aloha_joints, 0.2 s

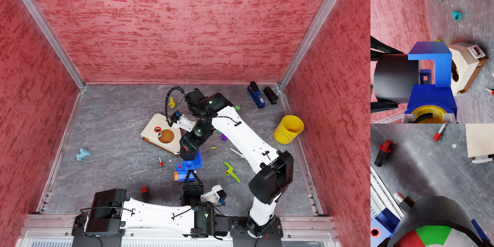R joints 35 104 105 -85 -22 -16, 250 -49 213, -15 34 -93, 77 -55 -33, 68. L joints -92 116 90 -78 -71 -6, 147 -50 188, 95 5 -32, -32 14 -94, 36. Camera -83 -38 924, 52 1 -85, 1 -100 -1
[-1.600, 2.021, 1.578, -1.369, -1.233, -0.108, 0.38, 0.618, 1.818, 1.824, -1.478, -0.387, -0.278, 0.71]

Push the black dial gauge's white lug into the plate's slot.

[-1.600, 2.021, 1.578, -1.369, -1.233, -0.108, 0.00, 0.618, 1.820, 1.817, -1.485, -0.371, -0.272, 0.27]
